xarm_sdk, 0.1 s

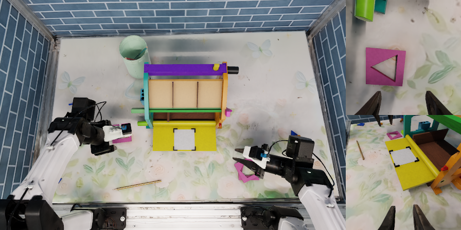R 213 -188 113, 30 83 -47, 94 -34 0, 24. L 275 257 69, 1 -25 -97, -98 -21 5, 62. Camera 154 18 868, 26 2 -97, -1 -100 -2
right.set_servo_cartesian([213.0, -187.5, 113.0, -180.0, -62.0, 70.4])
right.set_gripper_position(223)
left.set_servo_cartesian([274.8, 257.3, 69.4, 177.1, -14.4, -77.1])
left.set_gripper_position(571)

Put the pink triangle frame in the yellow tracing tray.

right.set_servo_cartesian([213.0, -187.5, 113.0, -180.1, -62.1, 70.6])
right.set_gripper_position(224)
left.set_servo_cartesian([286.4, 251.1, 66.3, 181.8, -15.3, -83.4])
left.set_gripper_position(573)
